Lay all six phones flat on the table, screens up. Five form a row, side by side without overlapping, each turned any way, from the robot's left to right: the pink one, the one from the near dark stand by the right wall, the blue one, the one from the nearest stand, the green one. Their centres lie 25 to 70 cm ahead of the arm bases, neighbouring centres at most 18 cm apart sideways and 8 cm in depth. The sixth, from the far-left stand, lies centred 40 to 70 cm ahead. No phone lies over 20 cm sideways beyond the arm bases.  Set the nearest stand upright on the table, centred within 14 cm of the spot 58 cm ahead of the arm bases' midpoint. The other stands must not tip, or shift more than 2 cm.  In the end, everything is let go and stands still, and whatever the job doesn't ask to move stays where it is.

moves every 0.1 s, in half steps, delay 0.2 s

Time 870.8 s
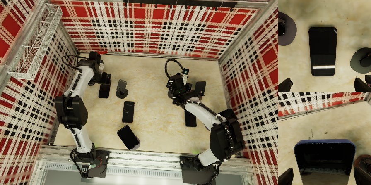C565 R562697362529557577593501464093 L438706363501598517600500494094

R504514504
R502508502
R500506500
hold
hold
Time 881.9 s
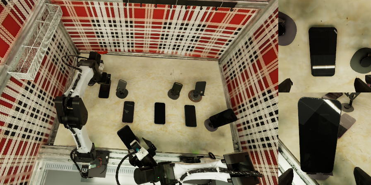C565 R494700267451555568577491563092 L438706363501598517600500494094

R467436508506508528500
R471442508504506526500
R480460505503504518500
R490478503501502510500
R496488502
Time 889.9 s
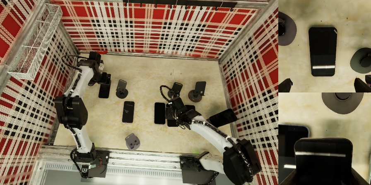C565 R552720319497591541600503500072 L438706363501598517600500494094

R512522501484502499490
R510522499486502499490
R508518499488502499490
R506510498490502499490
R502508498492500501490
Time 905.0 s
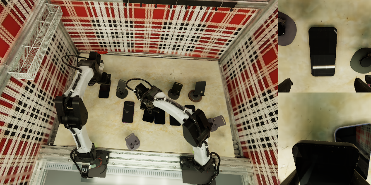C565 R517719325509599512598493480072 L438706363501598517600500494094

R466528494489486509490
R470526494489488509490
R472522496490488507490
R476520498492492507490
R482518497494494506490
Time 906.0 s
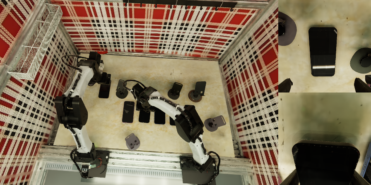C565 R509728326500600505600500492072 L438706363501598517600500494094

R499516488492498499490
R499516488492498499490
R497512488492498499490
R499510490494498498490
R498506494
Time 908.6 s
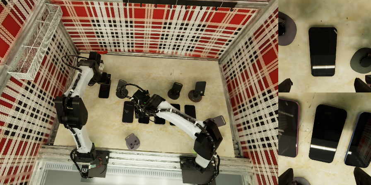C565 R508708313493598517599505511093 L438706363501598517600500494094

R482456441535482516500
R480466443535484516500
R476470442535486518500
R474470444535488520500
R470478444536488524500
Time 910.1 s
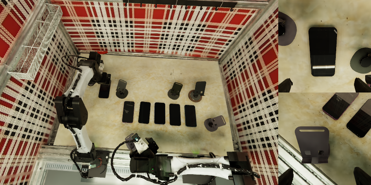C565 R498703267465578552581497559093 L438706363501598517600500494094

R488488497511502519500
R488488497511502519500
R488490495511502517500
R488488499509504517500
R490486503507504516500
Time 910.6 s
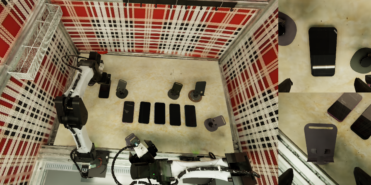C565 R496704264460573555579497561093 L438706363501598517600500494094

R495488508505506514500
R497490508503506512500
R497490508503506512500
R497490508503506510500
R498490506503506510500
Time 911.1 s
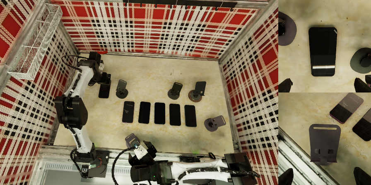C565 R495703264458571556579497562093 L438706363501598517600500494094

R498490504501504508500
R498492502500502506500
R500492500
R500492500
hold
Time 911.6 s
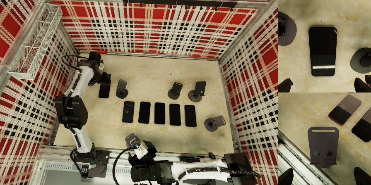C565 R495703264457569558580500560093 L438706363501598517600500494094

hold
hold
hold
R491516513
R480530527
R480530526
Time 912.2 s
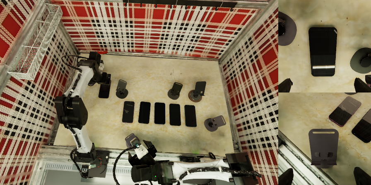C565 R495702265456568558580501560093 L438706363501598517600500494094

R476538526
R473538520
R471538520
R475538520
R479532514498496498500
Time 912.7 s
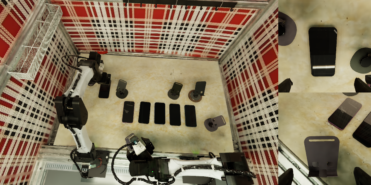C565 R492706269457567560581500558093 L438706363501598517600500494094

R481528509
R483526509
R485528511496496498500
R485528511496496496500
R485530511496496496500
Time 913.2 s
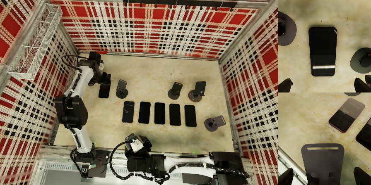C565 R489709272456566561581501558093 L438706363501598517600500494094

R486526505496496496500
R488520503496496496500
R490516501496494498500
R492514501496494498500
R492514501496496496500
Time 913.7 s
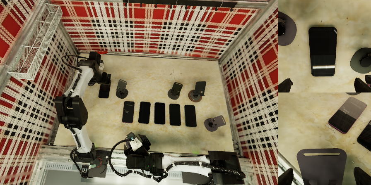C565 R488711274457567561581500558093 L438706363501598517600500494094

R494514500496496496500
R494514500
R494506498
R494500498
R496496498
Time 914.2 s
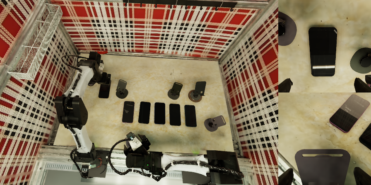C565 R488713274457568559581500559093 L438706363501598517600500494094

R496496500
R496496500
R496496500
R496496500
R498496500
R498496500
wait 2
R500498500500500500460
R500498500500500500460
R500498500500500500460
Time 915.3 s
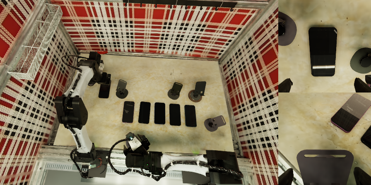C565 R487713274456569558580500560084 L438706363501598517600500494094

R500498500500500500475
R500500500500500500476
R500500500500500500476
R500474502
R500450502
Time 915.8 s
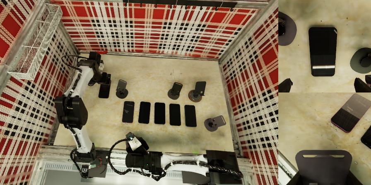C565 R487713274456569558580500560058 L438706363501598517600500494094

R500430504502506502490
R502416506502510504490
R511422535502516504490
R521436563502520502490
R526458560504518502490
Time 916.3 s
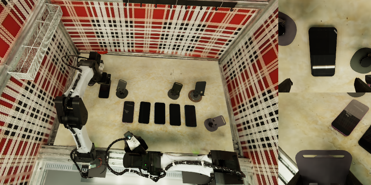C565 R485706274457570558581500559058 L438706363501598517600500494094

R527470568504518500490
R523472569504516502490
R518466583504516504490
R513470571504512506490
R511476569502510504490
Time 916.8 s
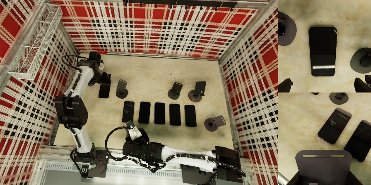C565 R489701287466570563587499549058 L438706363501598517600500494094

R509484570502508504490
R506482582502508504490
R505486572502508504490
R503488570502506504490
R501488570504506506490
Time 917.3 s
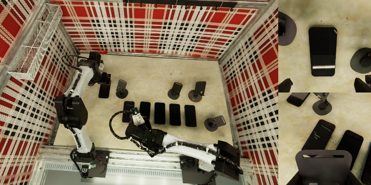C565 R494699301472570566592499540058 L438706363501598517600500494094

R502486582505506508490
R501486572505506508490
R503484574505504508490
R501484574505504508490
R502484586505504508490
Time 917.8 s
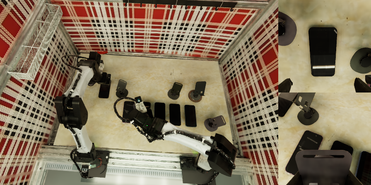C565 R498700317479571568595498532058 L438706363501598517600500494094

R503484574507504508490
R503486574507502508490
R501486574507502508490
R500486588507502508490
R502484578507502508490
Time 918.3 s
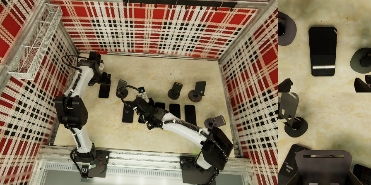C565 R502701331482571568596498527058 L438706363501598517600500494094

R503486576507502508490
R501486576507500508490
R502486590507500508490
R501486576507500508490
R501488576508500505490
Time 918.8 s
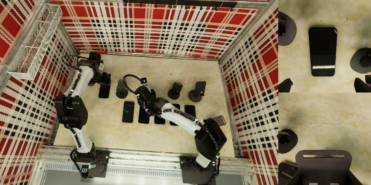C565 R506702346485571569597498523058 L438706363501598517600500494094

R500490578508498505490
R498492590509498507490
R502492578507500508490
R504494578506500506490
R499496572508498505490
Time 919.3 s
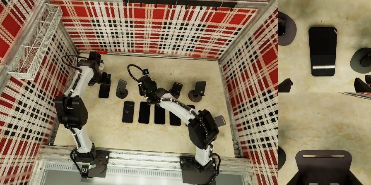C565 R509705361487571569598498520058 L438706363501598517600500494094

R495498571506496506490
R500502562506496506490
R500504550506496506490
R497502538506496506490
R490500533506496506490
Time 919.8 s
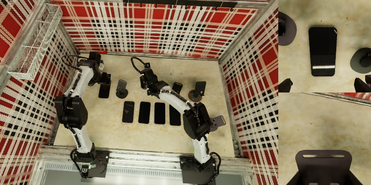C565 R511708374488571570598499518058 L438706363501598517600500494094

R486494531508496505490
R488486527511498507490
R489486521511498507490
R491488519511498507490
R491494519511498507490
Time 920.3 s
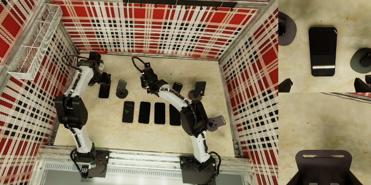C565 R512712377488572568598498519058 L438706363501598517600500494094

R493502517508498505490
R493506513506498506490
R495504510506498506490
R497500508506498506490
R497498508506498504490
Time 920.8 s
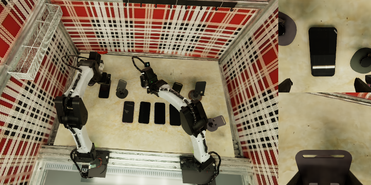C565 R511713378487570570598499519058 L438706363501598517600500494094

R496498506504498504490
R496498506504500504490
R498498506
R498500504
hold
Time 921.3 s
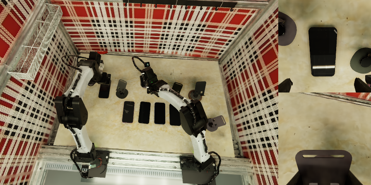C565 R510713379486569571598500520058 L438706363501598517600500494094

hold
hold
hold
hold
R502502500500500500537
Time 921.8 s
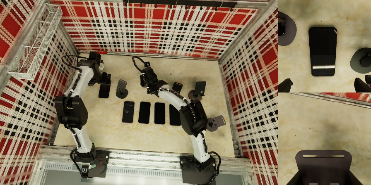C565 R510712379485568572598500520058 L438706363501598517600500494094

R500502498500500500537
R502502498500500500528
R504506494
R504508494
R504504496
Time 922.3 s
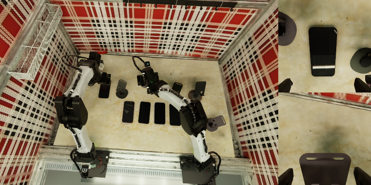C565 R510712380485567573598501520093 L438706363501598517600500494094

R504484496
R504466496
R505428490
R503388488
R509356479
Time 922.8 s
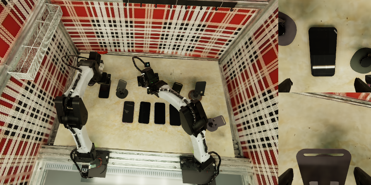C565 R511713379486569571598500520093 L438706363501598517600500494094

R514338469508500505500
R518356467508500505500
R516384471508500505500
R511426481506500504500
R505456488
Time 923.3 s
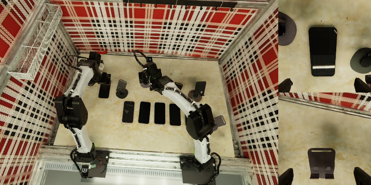C565 R513695375485568572598500520093 L438706363501598517600500494094

R503470492
R503470492
R503470492
R502470494
R502470494
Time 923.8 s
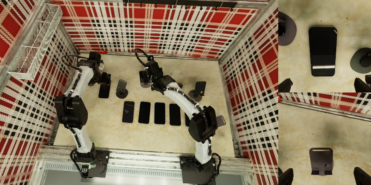C565 R513691374485567572598501520093 L438706363501598517600500494094

R502472496
R500480498
R498490500
hold
hold
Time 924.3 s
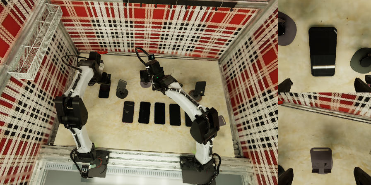C565 R514687373484566573598501520093 L438706363501598517600500494094

hold
hold
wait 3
R500506502
R500506502
R500506500
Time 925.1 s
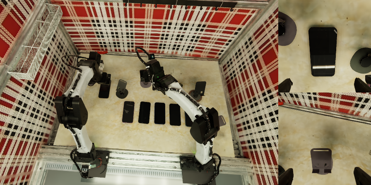C565 R514686373484566573598501520093 L438706363501598517600500494094

R500506500
R500506500
R500506502
R500506502
R498506500
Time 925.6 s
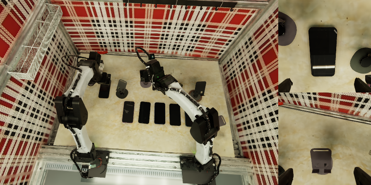C565 R514686374485566573598501520093 L438706363501598517600500494094

R498506500
R498506500
R500504502
R500506502
R500504500
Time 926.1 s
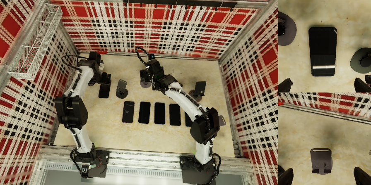C565 R514686374485566573598501520093 L438706363501598517600500494094

done
